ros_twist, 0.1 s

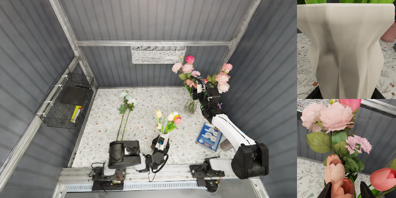R 443 -266 322, 99 4 -12, 7 -96 25, 40. L 184 -42 94, 90 -42 -13, -42 -91 2, 61. Camera -122 65 891, 63 -2 -78, -3 -100 0

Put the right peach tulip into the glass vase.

right_twist: {linear: {x: -0.041, y: -0.027, z: -0.032}, angular: {x: 0.03, y: 0.19, z: -0.16}}
right_gripper: {position: 0.040}
left_twist: {linear: {x: 0.000, y: 0.000, z: 0.000}, angular: {x: 0.00, y: 0.00, z: 0.00}}
left_gripper: {position: 0.044}
